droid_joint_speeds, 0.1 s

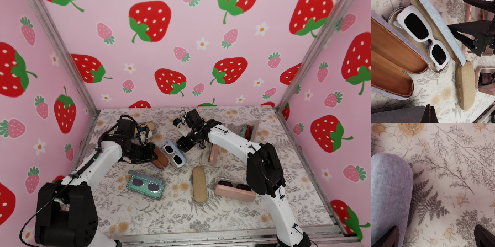R joints 36 137 118 -42 -4 -10, 466 42 67, 35 35 -87, 72 -70 1, 81. L joints -7 95 70 -45 32 -8, 348 174 129, 22 -57 -79, -15 -82 55, 0. Camera -43 74 805, 65 -4 -76, -4 -100 2

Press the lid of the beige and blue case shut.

[0.00, 0.00, -0.01, 0.00, 0.00, 0.00, 0.16, 0.03, -0.02, -0.03, -0.03, 0.07, 0.12, 1.00]
